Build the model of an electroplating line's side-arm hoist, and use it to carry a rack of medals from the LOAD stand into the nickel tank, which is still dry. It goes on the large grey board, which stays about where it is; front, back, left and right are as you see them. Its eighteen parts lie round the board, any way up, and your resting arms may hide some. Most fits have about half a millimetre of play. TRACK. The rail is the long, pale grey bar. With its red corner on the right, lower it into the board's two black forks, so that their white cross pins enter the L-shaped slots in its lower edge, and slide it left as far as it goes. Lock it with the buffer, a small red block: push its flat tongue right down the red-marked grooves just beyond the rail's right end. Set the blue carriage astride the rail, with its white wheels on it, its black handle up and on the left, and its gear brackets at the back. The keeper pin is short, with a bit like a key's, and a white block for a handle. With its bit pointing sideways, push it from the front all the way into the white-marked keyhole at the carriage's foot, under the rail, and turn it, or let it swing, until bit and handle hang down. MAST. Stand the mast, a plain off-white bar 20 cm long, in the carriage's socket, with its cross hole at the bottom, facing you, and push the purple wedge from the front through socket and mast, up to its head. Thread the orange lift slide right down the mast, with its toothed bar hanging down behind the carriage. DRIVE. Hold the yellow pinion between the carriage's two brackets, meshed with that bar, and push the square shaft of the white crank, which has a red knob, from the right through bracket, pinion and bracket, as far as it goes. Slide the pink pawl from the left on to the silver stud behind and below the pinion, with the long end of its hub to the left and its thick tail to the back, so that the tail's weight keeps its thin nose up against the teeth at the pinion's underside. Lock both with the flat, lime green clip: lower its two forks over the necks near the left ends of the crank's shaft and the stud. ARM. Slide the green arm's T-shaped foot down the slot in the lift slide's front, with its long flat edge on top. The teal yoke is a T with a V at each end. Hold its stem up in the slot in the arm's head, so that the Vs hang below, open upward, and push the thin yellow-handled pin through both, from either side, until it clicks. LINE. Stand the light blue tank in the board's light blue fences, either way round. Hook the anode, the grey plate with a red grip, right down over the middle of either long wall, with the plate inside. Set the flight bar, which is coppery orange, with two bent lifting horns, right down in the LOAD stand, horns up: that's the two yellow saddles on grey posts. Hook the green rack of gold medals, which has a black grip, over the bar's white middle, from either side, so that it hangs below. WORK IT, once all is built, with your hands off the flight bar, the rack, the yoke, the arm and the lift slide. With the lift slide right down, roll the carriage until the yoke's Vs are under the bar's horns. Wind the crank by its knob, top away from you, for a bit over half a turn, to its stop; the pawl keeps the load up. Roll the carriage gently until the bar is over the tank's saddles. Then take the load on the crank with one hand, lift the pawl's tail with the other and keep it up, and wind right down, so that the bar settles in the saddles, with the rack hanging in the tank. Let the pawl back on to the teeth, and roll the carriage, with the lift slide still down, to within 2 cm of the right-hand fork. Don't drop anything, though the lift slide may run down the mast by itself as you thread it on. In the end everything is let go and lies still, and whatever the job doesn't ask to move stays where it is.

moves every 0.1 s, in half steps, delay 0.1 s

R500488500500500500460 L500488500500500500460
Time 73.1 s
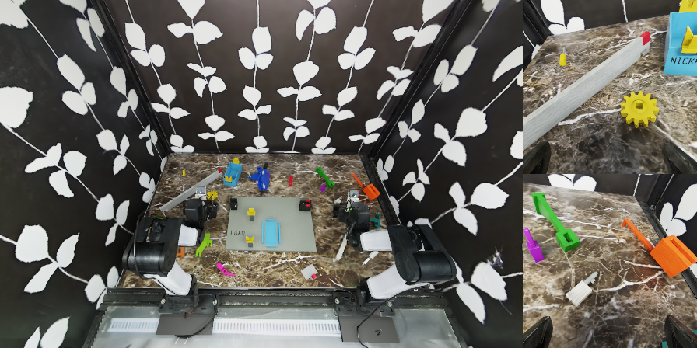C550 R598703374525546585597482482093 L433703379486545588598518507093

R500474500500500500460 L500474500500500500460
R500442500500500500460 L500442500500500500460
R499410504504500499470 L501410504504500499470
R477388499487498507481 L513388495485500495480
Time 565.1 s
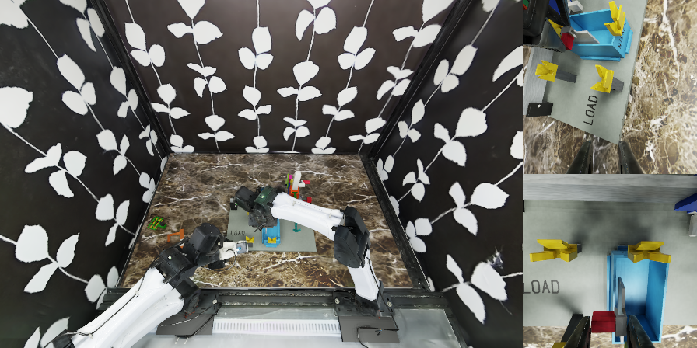C550 R502694348501596527600500498028 L474688320547575546519542411021

R498530498
R499530496
R499526496
R499520496
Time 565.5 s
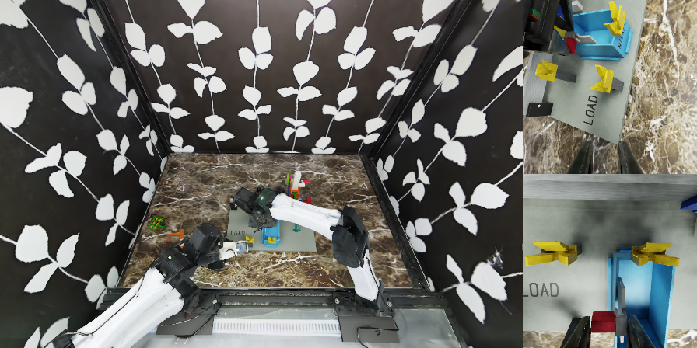C550 R501696348501596527600500498028 L474688320547575546519542411021

R501520496
R501524496
R503524495
R503520495
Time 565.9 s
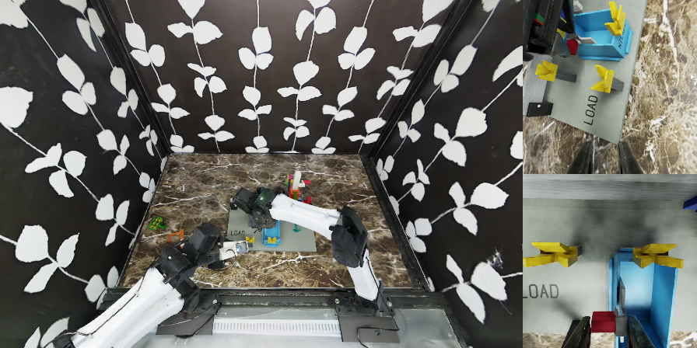C550 R501697348501596527600500498028 L474688320547575546519542411021

R501518496
R501516496
R503516495
R503516493
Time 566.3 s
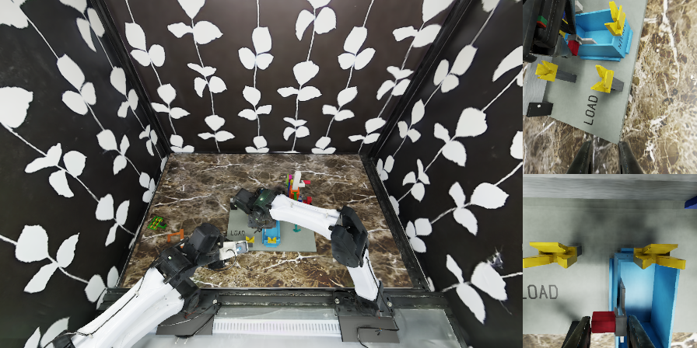C550 R501697348501596527600500498028 L474688320547575546519542411021

R501514496
R499508496
R498504498
hold
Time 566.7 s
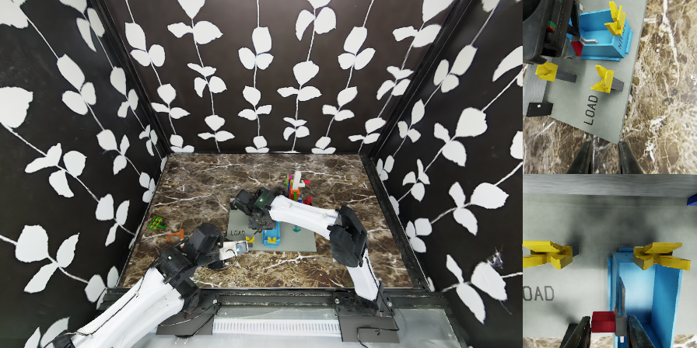C550 R501699348501596526600499498028 L474688320547575546519542411021

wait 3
R502502498
R500504498
R500506498
R498504500
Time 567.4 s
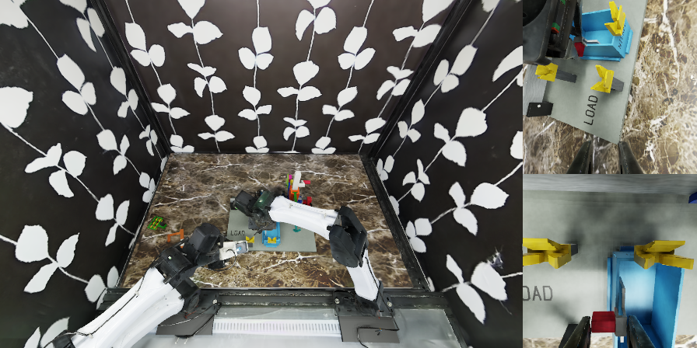C550 R501700347502596526600499498028 L474688320547575546519542411021

R498506500502500502490
R498506500
R498504500
hold
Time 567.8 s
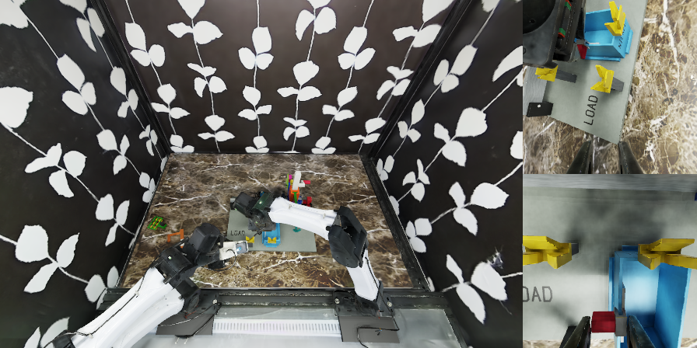C550 R501701347501596527600499499028 L474688320547575546519542411021

R501496504
R501496504
R501496504
R501496504
R501496504
R500496502
R500496502
R500496502
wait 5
R500502500
R500508500
R502514500
